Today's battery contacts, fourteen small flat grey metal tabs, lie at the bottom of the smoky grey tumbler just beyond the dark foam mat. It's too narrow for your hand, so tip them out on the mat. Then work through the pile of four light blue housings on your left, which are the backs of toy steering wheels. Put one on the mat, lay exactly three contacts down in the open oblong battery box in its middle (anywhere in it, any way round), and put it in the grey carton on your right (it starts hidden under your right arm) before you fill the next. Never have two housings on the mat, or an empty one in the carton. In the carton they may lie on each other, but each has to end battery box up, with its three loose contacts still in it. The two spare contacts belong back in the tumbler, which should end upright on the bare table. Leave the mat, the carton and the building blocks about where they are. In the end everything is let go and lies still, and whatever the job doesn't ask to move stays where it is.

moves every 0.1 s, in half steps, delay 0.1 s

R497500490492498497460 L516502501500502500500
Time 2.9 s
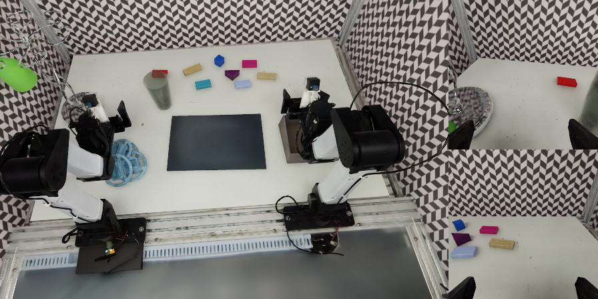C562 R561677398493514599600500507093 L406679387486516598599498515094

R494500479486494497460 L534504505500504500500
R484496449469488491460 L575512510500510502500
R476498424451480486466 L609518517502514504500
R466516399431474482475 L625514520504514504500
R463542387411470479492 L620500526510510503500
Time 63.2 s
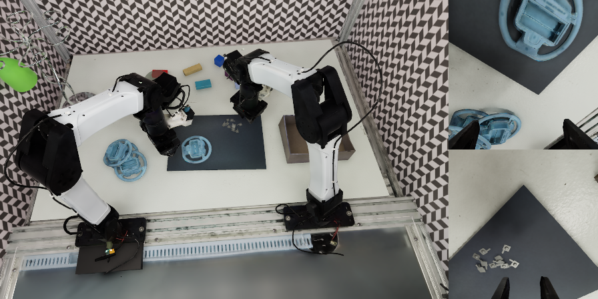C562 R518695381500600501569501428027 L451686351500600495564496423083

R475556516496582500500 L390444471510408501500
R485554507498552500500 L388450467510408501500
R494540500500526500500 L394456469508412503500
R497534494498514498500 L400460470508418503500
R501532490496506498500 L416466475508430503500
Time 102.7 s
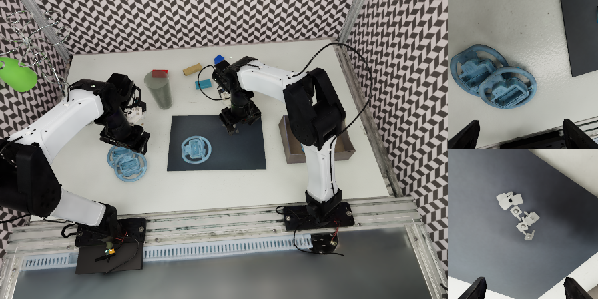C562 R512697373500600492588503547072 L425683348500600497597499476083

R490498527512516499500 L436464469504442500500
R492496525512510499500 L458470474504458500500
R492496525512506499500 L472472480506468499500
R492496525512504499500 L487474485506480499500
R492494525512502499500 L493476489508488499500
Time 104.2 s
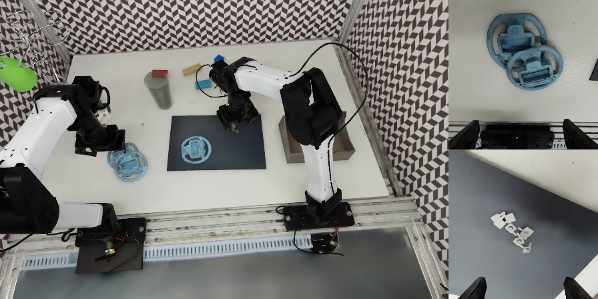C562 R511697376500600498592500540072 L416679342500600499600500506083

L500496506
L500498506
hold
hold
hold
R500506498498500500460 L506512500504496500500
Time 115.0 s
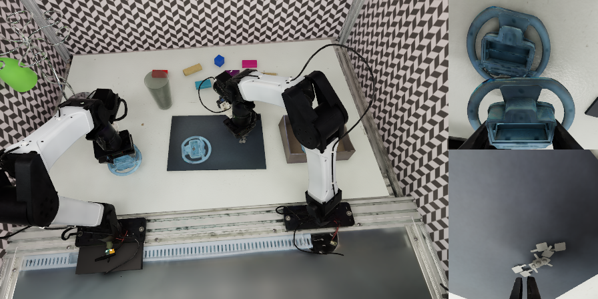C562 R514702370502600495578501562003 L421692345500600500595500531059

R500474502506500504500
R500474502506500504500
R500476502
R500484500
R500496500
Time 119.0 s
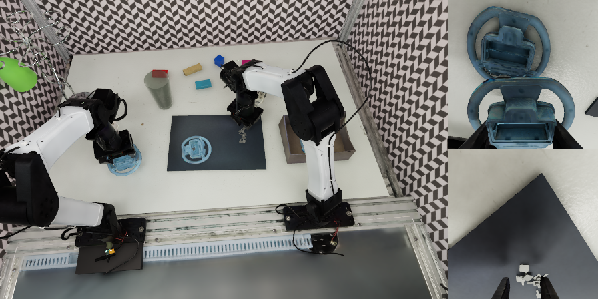C562 R517704379500600499581499441027 L421692345500600500595500531059

R502522498
R500518502
R500512504
R500510502
R500506502
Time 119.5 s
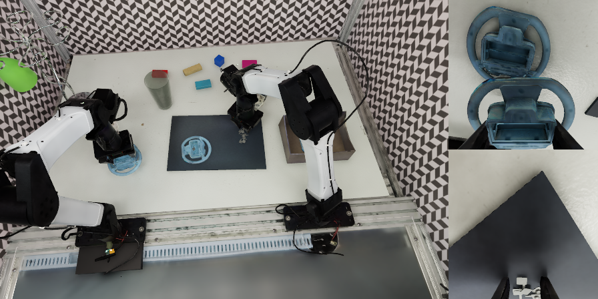C562 R517707379500600499581499441027 L421692345500600500595500531059

R500500500
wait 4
R502500500500500500494
R502500500500500500494
R502500500500500500488
R502500500500500500488
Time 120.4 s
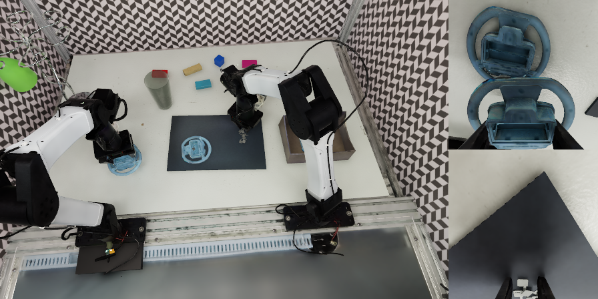C562 R517707379500600499581499441020 L421692345500600500595500531059

R502498500500500500490
R502496500500500500493
R500488498500500500494
R500480498500500500495
R500452498500500500495
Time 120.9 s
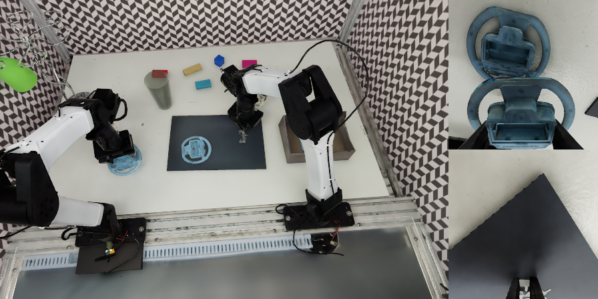C562 R517707379500600499581499441008 L421692345500600500595500531059

R500424500500500500495
R480412496502494500504
R465408487504490502500
R427430462504480502500
R391450437502470502500
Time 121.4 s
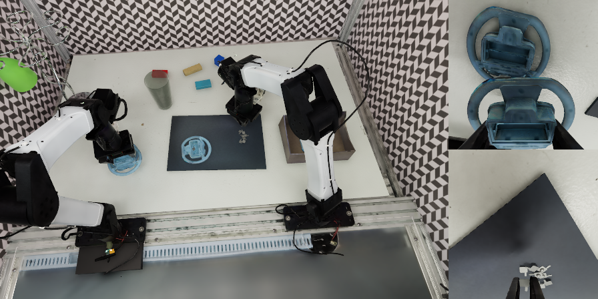C562 R514699379501600497582498443008 L421692345500600500595500531059

R364466424502464502500
R358478426502464500500
R365494431498466498500
R373502431498468496500
R404516444498474496500
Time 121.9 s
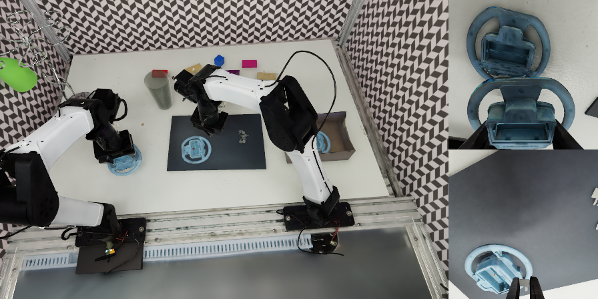C562 R486695366499600500594501466008 L421692345500600500595500531059

R431526456498480496500
R470528475498490496500
R489524491
R496510502
R496504504
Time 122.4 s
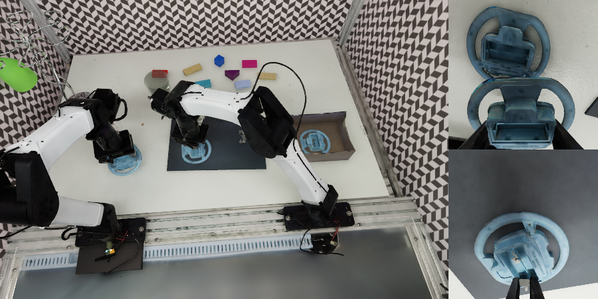C562 R475700358501600498597498477008 L421692345500600500595500531059

R496502502
hold
hold
R498502500502500500520
R500502500500500500520
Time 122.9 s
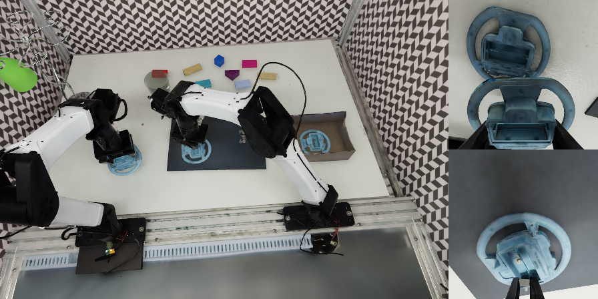C562 R475700359501600498597499477011 L421692345500600500595500531059

R500490500500500500513
R500478500
R526470504500514500500
R551460508500526500500
R603468517500550500500
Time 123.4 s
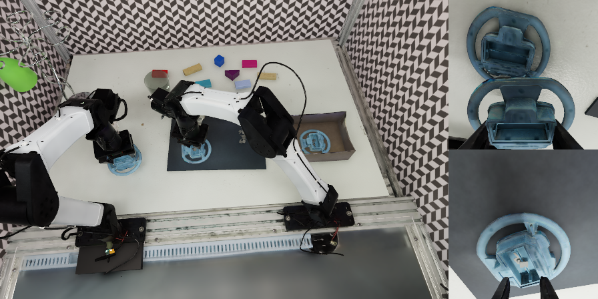C562 R476700359502600498597498474027 L421692345500600500595500531059

R634466527504570504500
R644466534509580509500
R631472539513582511500
R596490534513566511500
R570506528511554509500
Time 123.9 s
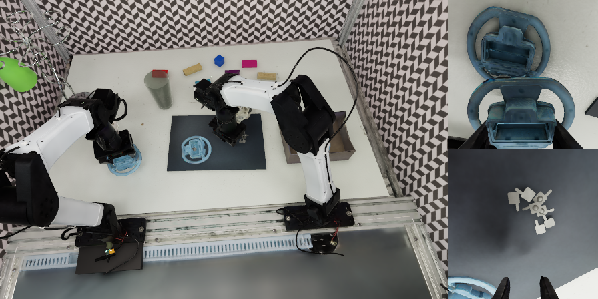C562 R506700362505600495576493435027 L421692345500600500595500531059

R530512521509532509500
R505512514509516509500
R489496513509506509500
R487488509509502507500
R492486505507502507500
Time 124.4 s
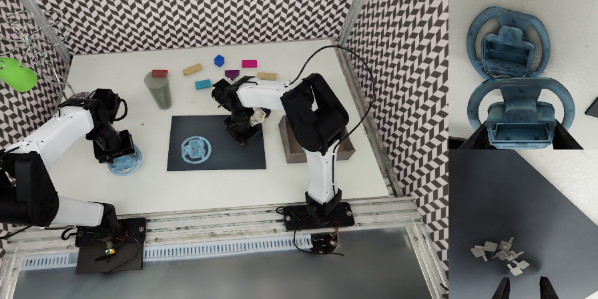C562 R513705364502600497563496422027 L421692345500600500595500531059

R494486503506502504500
R496484502
R494482501
R494482501
R496484502
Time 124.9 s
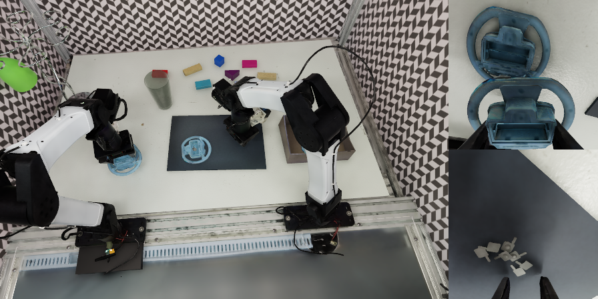C562 R513705365501600498562497422027 L421692345500600500595500531059

R498490500
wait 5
R500506500
R498510500
R496518500
R496524500
